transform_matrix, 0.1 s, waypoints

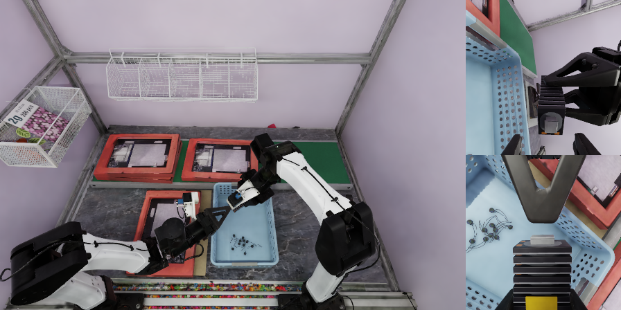R 277 -100 172, -7 46 -88, 76 60 25, 36. L 230 -38 169, 63 -77 -11, -14 -25 96, 45. Camera -108 -61 873, 63 0 -78, 0 -100 1
right matrix: -0.650 0.756 -0.075 0.277 0.650 0.605 0.460 -0.100 0.393 0.251 -0.885 0.172; gripper: 0.036
left matrix: 0.768 -0.136 0.626 0.230 0.586 -0.246 -0.772 -0.038 0.258 0.960 -0.109 0.169; gripper: 0.045

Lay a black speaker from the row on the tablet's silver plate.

right matrix: -0.651 0.755 -0.073 0.278 0.650 0.605 0.461 -0.101 0.392 0.252 -0.885 0.170; gripper: 0.025
left matrix: 0.766 -0.137 0.628 0.241 0.591 -0.236 -0.771 -0.050 0.254 0.962 -0.100 0.173; gripper: 0.046
